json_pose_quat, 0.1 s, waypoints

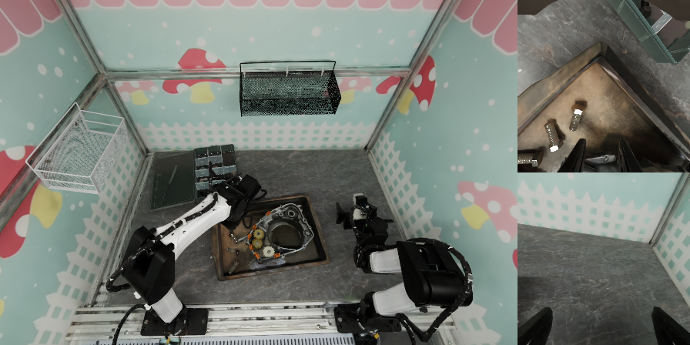R 366 -318 112, 98 0 -21, 3 -99 15, 92. L 306 129 124, 29 9 -95, 78 -60 18, 28. Camera -86 55 886, 62 -2 -79, -1 -100 1
{"right": {"position": [0.366, -0.318, 0.112], "rotation": [0.048, 0.776, 0.061, 0.627], "gripper": 0.092}, "left": {"position": [0.306, 0.129, 0.124], "rotation": [0.026, 0.882, 0.444, 0.154], "gripper": 0.028}}

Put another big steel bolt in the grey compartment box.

{"left": {"position": [0.276, 0.133, 0.108], "rotation": [0.014, 0.867, 0.484, 0.119], "gripper": 0.029}}
